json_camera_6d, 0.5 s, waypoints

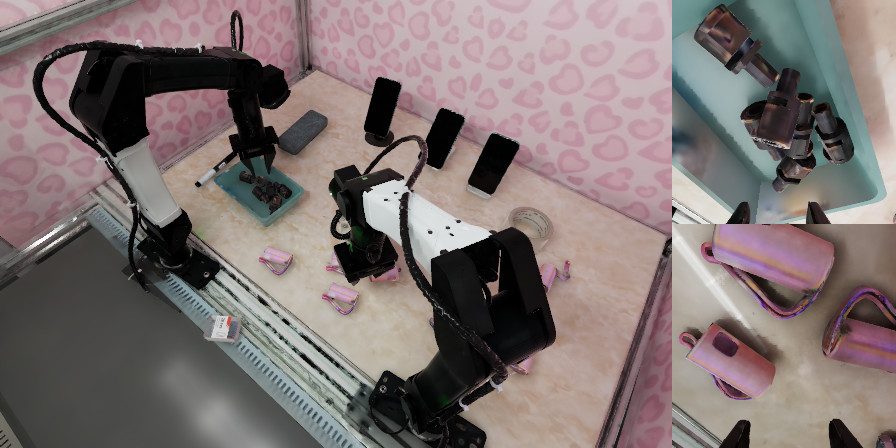R 55 102 729, 1 60 80, 94 -28 20, 39. L -178 -127 871, 5 70 71, 94 -28 21, 28. Camera 733, 0 -58 -81
{"right": {"position": [0.055, 0.102, 0.729], "rotation": [-0.348, -0.745, 0.568, 0.937, -0.284, 0.202], "gripper": 0.039}, "left": {"position": [-0.178, -0.127, 0.871], "rotation": [-0.347, -0.655, 0.671, 0.936, -0.281, 0.211], "gripper": 0.028}}

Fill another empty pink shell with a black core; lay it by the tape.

{"right": {"position": [-0.019, 0.071, 0.749], "rotation": [-0.715, -0.567, 0.408, 0.699, -0.584, 0.413], "gripper": 0.039}, "left": {"position": [-0.178, -0.128, 0.871], "rotation": [-0.346, -0.657, 0.670, 0.937, -0.280, 0.210], "gripper": 0.029}}
